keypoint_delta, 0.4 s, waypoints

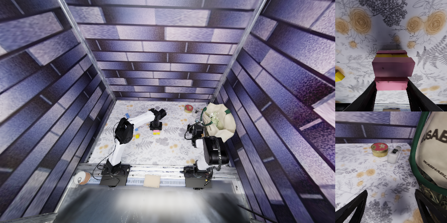R 270 815 489, 19 43 88, 98 -7 -18, 94. L -88 832 447, -2 100 -3, 100 2 -2, 57. Camera 894, 1 78 63, 100 -2 0

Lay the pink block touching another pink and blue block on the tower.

R500500500500500500500500500 L501495504463498504544501502
